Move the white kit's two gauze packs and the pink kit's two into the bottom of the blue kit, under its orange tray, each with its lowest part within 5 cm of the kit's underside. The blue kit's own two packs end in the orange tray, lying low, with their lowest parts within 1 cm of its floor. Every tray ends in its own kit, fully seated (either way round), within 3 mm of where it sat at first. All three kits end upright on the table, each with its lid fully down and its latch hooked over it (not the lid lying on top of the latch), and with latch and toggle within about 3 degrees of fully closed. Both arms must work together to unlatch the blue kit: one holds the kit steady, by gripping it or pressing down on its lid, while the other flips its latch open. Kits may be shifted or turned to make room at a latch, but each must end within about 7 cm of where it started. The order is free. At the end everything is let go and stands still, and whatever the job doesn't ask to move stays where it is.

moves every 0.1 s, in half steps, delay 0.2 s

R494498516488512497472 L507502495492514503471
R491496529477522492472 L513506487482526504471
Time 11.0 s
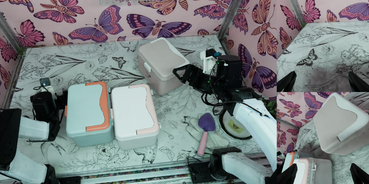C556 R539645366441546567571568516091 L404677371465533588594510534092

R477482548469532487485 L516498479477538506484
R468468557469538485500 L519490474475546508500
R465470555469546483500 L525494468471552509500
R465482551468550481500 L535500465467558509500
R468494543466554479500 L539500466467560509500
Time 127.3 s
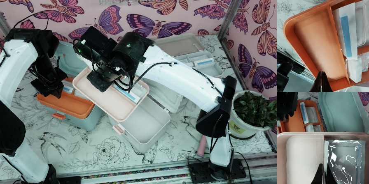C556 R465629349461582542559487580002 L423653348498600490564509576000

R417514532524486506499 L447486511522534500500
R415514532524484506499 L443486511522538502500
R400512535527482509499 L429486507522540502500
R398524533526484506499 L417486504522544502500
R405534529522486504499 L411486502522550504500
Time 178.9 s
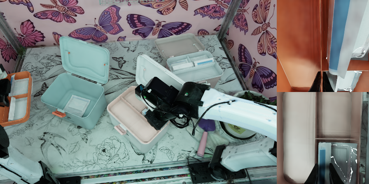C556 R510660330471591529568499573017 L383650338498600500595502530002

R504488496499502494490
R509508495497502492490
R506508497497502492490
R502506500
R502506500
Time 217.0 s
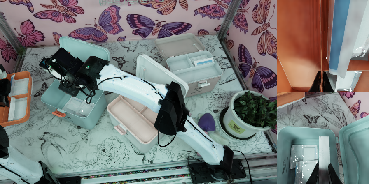C556 R432651362451572549541470586013 L383650338498600500595502530002

R487620511494504483490
R482608500495504487490
R478580482497504492490
R480550474
R477534466
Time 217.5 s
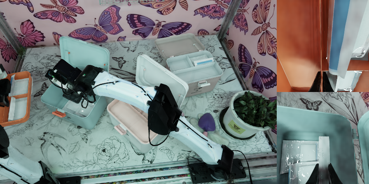C556 R432669364458578546539470587013 L383650338498600500595502530002

R479534468
R484538476500504498490
R491540487
R495542491500504496490
R497544488501504494490
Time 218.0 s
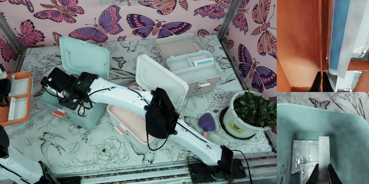C556 R428670358457578545538471588013 L383650338498600500595502530002

R496540484501504494490
R494536483500504496490
R495534487500504496490
R498534496500506496490
R502534500500506496490
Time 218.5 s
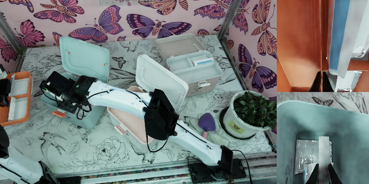C556 R427672355457579544537471588013 L383650338498600500595502530002

R502534502501506494490
R502534502501506494490
R502532502501506494490
R502530502501504494490
R502532500499502494490
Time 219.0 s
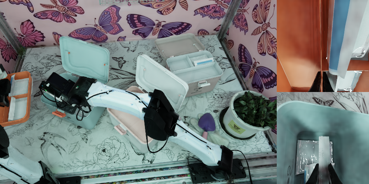C556 R427672355457578545538470588013 L383650338498600500595502530002

R504530498499502494490
R506528501499502494490
R508524503499500494490
R508524503499500494490
R508524503499500494490
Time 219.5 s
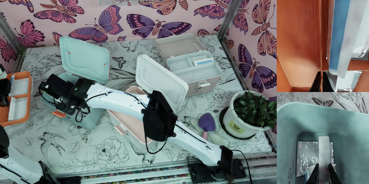C556 R426673354457578546539470587013 L383650338498600500595502530002

R508524503499500494490
R508524501499500494490
R508522501499500494490
R508524501499500494518
R508524503499500494518
R508522503499500494515
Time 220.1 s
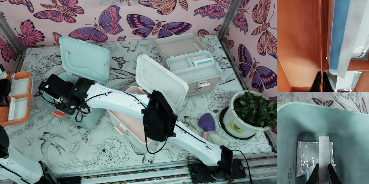C556 R426673354457578546539470587014 L383650338498600500595502530002

R508522503499500494500
R508522501499500494500
R508522501499500494500
R522496496497498492500
R539470494497498488500
R547430492497494490500
R555388489499488492500
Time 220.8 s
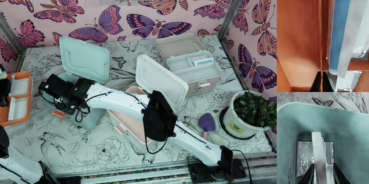C556 R426673354457578546539470587030 L383650338498600500595502530002

R576360503501482492500
R557358509502484502500
R570340523501482506500
R551366517503486508500
R567370516502482504500
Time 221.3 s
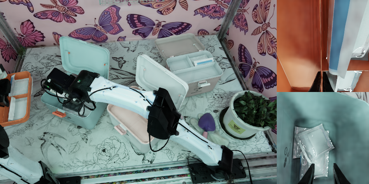C556 R436667355465584542532468589030 L383650338498600500595502530002

R581366518500478504500
R568376508499480506500
R581366516501478508500
R589366517501476506500
R605368520503472506500
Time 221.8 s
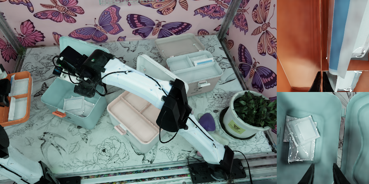C556 R448655362467586539526468591030 L383650338498600500595502530002

R612364527505472509500
R581382514505476511500
R566388508507476513500
R558402504507476513500
R566402504509476513500
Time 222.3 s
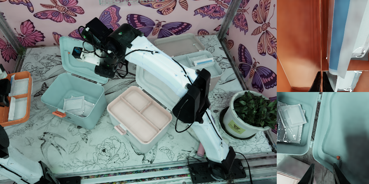C556 R466642371466587537518468593030 L383650338498600500595502530002

R583392518511478513500
R590388527515480515500
R584392524515480515500
R579402516515478513500
R577410509515476511500
